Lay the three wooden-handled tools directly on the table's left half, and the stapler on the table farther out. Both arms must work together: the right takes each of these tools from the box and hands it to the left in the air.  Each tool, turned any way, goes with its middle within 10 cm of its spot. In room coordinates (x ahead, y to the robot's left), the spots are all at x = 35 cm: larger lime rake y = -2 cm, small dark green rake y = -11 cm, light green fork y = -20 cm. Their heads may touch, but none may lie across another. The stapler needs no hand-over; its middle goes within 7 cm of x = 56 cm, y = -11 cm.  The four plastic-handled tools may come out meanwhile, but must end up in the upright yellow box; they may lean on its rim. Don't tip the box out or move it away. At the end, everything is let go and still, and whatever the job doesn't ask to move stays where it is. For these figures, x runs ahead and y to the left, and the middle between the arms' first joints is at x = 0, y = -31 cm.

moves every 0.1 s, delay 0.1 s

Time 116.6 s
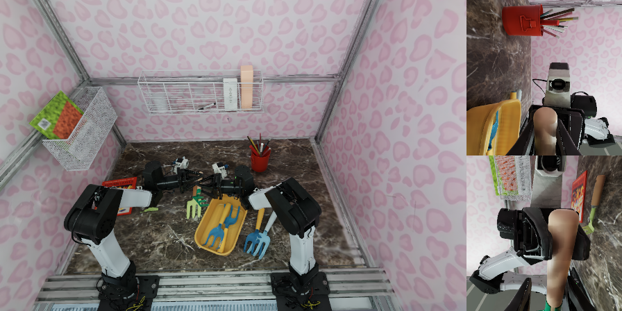C547 R458677367400504506504600500038 L462680380596510526509401504018

R501510508497505497500 L498501504501497501490
R516511503496506493500 L484501501501497504490
R530511498496507489500 L470502498500498508490
R533509495496506489500 L468502496500498509490
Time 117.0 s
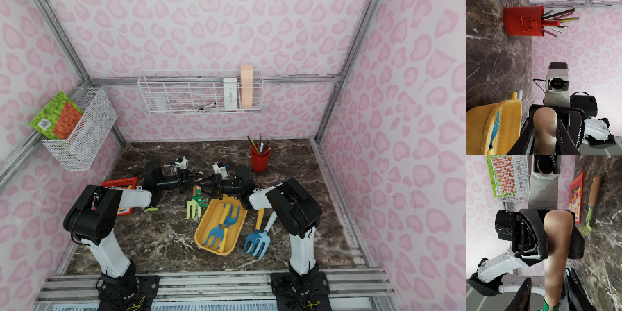C547 R460678366401508508508600498038 L459680381595512528512401504018

R534512492495507485500 L474508496498501514490
R532520489493508479500 L484515496496504519490
R534528484490509474500 L488519497495505524490
R537531483489510472500 L485523494493505527490
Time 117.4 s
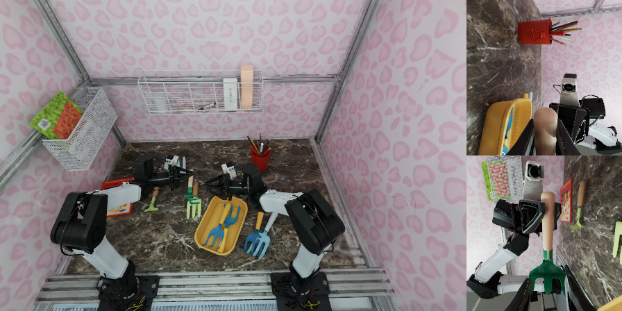C547 R468674364403518514517598498038 L452679383593523529523403503018

R540536483488511470500 L482527493492503529490
R541539483486511469500 L480530492491502530490
R542537482487512468500 L479534491490502530490
R542531483488511469500 L479537492489502530490
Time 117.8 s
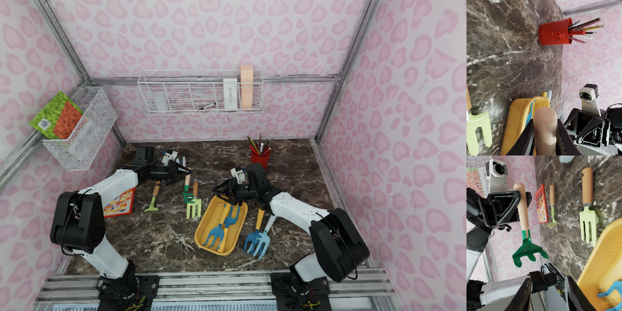C547 R479679358413544521543590489038 L447680384583548527549413502018

R542526482489511470495 L479537492489502531490
R543525481489511470495 L478535493489502531490
R544525480489511470500 L479532493490503531490
R543524478490511469500 L479530493490503531490
